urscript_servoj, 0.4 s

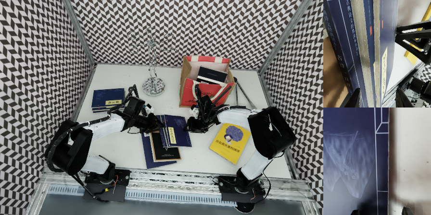R joints 30 98 51 -24 -25 26, 255 -73 25, 2 50 -87, 14 -86 -49, 37. L joints -26 77 35 -11 38 -49, 230 77 89, 14 -76 -64, 13 -63 77, 30. Camera -170 45 867, 55 3 -83, 6 -100 0
servoj([0.5260, 1.7141, 0.8857, -0.4275, -0.4367, 0.4521]) # right
rq_move(154) # right
servoj([-0.4549, 1.3517, 0.6103, -0.1993, 0.6572, -0.8626]) # left
rq_move(172) # left

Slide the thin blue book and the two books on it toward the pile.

rq_move(156) # right
servoj([-0.4549, 1.3580, 0.6103, -0.1988, 0.6584, -0.8707]) # left
